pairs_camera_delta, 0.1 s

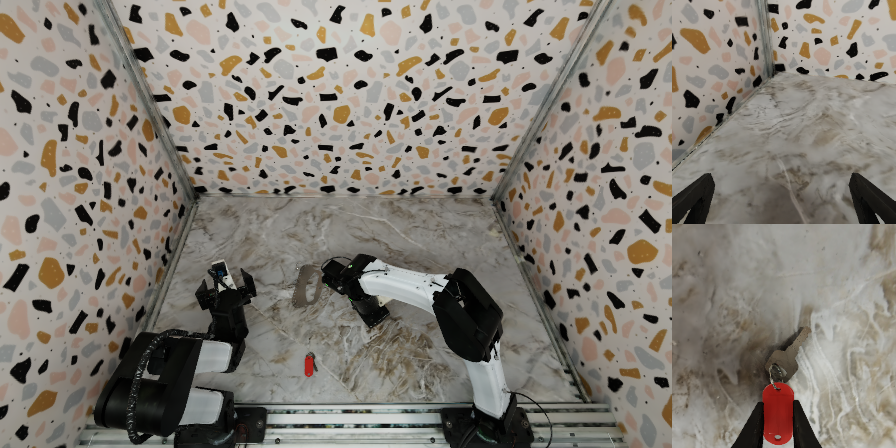R 108 252 882, 30 54 79, 50 61 -61, 21. L -304 146 869, -40 -55 73, 92 -25 31, 95. Camera 875, 2 -64 -76

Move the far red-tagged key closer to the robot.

R: position x=-7 y=-26 z=-26 rotation rx=-3.8 ry=-10.2 rz=-3.7 grip=-7 | L: position x=+0 y=+0 z=+0
